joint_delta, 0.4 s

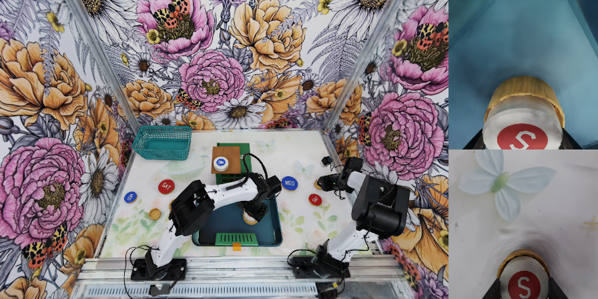R joints -27 99 52 -18 -19 -34, 353 -423 42, 50 11 -86, 20 -98 0, 41. L joints -61 125 98 -63 0 -21, 202 -60 50, 1 0 -100, -65 -76 -1, 63. Camera -133 47 886, 64 1 -77, -1 -100 -2

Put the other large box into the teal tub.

R500501500500500500515 L500500500500500503515
